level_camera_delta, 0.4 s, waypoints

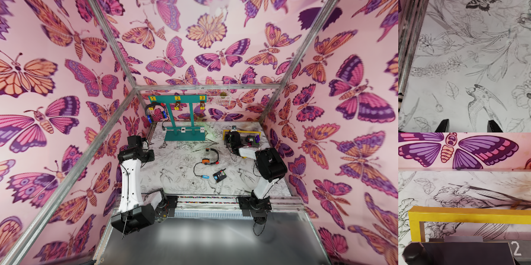R 260 762 588, 11 43 90, 99 -6 -10, 64. L -337 656 330, -11 91 40, 97 0 25, 32. Camera 872, -2 78 63, 100 2 0

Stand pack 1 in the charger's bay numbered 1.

R497516508501500500486 L500500500500500500501
